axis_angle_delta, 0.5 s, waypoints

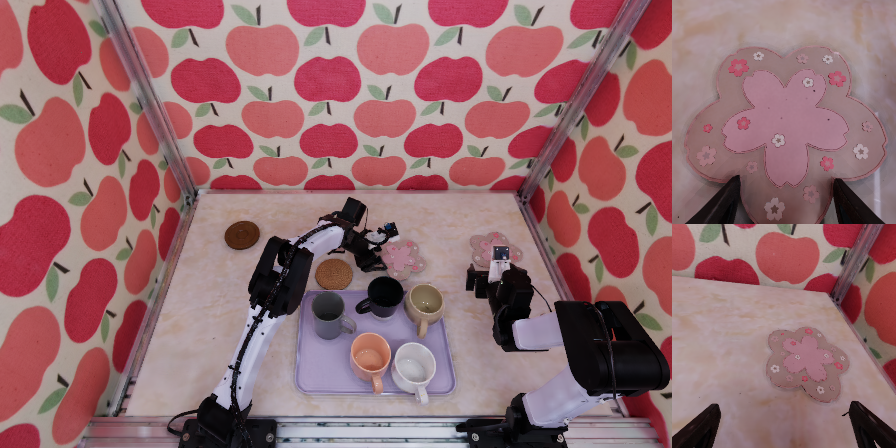R 380 -337 92, 92 -20 -35, -14 -97 18, 93. L 462 -57 19, 7 -69 -72, -98 -16 7, 66. Camera -128 77 882, 64 0 -77, 0 -100 0

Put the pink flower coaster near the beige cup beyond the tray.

right position: 0.0 0.0 0.0
left position: 4.5 7.5 3.6; rotation: -0.34 -0.53 0.78 5.5; gripper: 6.2
